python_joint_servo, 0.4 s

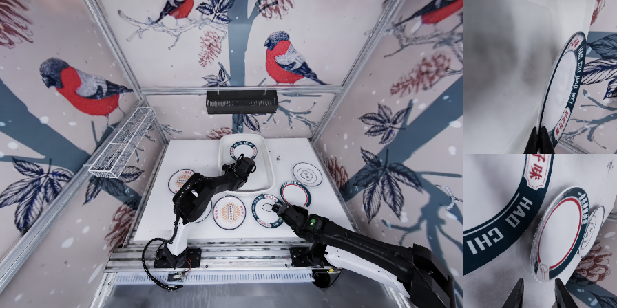R joints 48 54 19 -38 43 -24, 187 -260 53, 63 -29 -72, 66 -30 69, 33. L joints -42 120 76 12 -29 -113, 463 -11 93, 87 -11 -48, 49 0 87, 4. Camera -50 61 794, 64 0 -77, -1 -100 -1
right.servo_j([0.841, 0.942, 0.337, -0.668, 0.743, -0.423])
right.gripper.move(0.033)
left.servo_j([-0.733, 2.101, 1.323, 0.202, -0.515, -1.968])
left.gripper.move(0.004)

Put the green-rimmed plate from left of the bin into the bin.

right.servo_j([0.743, 0.983, 0.284, -0.489, 0.710, -0.544])
right.gripper.move(0.032)
left.servo_j([-0.726, 2.164, 1.357, 0.163, -0.502, -1.974])
left.gripper.move(0.000)
